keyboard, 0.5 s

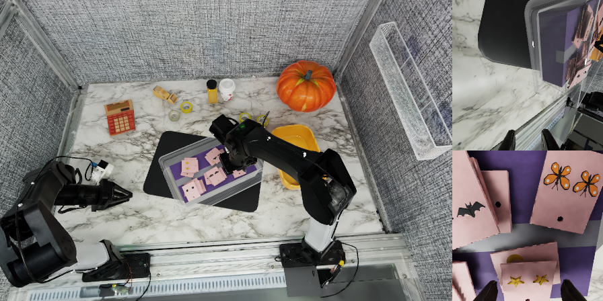R 39 805 376, -1 99 13, 91 -5 41, 53. L -309 788 261, 75 64 17, 62 -77 16, 24. Camera 889, 0 88 48, 100 0 0

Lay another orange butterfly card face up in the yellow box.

R> a3 r36 w35 i3 e8 j3 x1
